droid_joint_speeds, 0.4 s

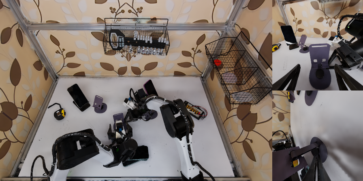R joints 26 129 87 -35 -48 4, 344 12 32, -20 75 -64, 40 -53 -75, 0. L joints -67 118 42 47 -80 -26, 291 43 86, 97 23 -9, 23 -97 -3, 82. Camera -113 -57 884, 63 0 -78, 0 -100 0

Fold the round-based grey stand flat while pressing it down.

[-0.02, 0.04, 0.07, -0.11, -0.04, -0.13, 1.00, 0.06, -0.03, 0.12, -0.67, 0.07, -0.51, 0.13]
